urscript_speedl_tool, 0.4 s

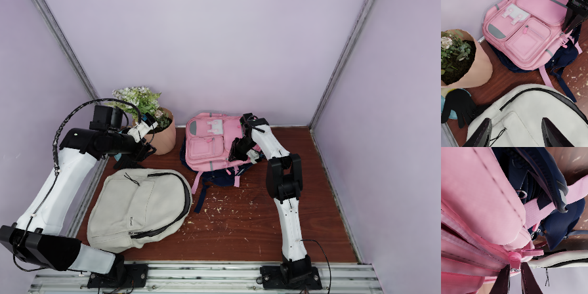R 39 777 582, -48 88 2, -10 -3 -99, 9. L -267 564 480, 34 75 56, 73 16 -66, 50. Camera 876, -1 77 64, 100 1 0

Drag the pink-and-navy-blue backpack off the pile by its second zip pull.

speedl(in_tool([0.041, 0.007, -0.059, 0.01, -0.05, -0.07]), a=5) # right
rq_move(255) # right
speedl(in_tool([-0.003, 0.001, 0.003, -0.01, -0.01, -0.01]), a=5) # left
rq_move(88) # left
